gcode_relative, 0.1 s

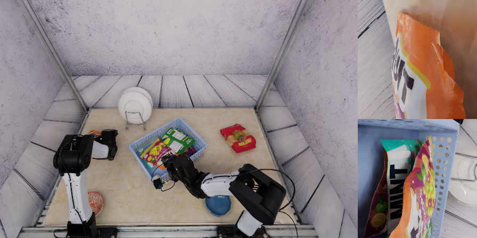R 288 8 109, 67 59 -45, 32 31 90, 49. L 460 432 24, 49 77 -41, -24 -33 -91, 21. Camera -134 -54 893, 66 0 -75, -1 -100 -1

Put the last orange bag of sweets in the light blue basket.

T1 G91 G1 X0.3 Y0.6 Z1.7 A0.0 B0.0 C0.0 S82.4
T2 G91 G1 X0.0 Y0.0 Z0.0 A0.0 B0.0 C0.0 S0.0
